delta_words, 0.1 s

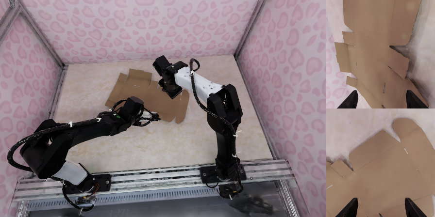R 34 739 539, 1 93 36, 65 27 -71, 61. L -125 775 439, 15 72 68, -10 69 -72, 62. Camera 857, 0 86 50, 100 0 0

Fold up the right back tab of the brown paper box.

R left 8 down 4 near 6 tipnear 3 cw 2 close 1 L right 8 near 1 tipnear 1 cw 2 tipleft 4 close 1
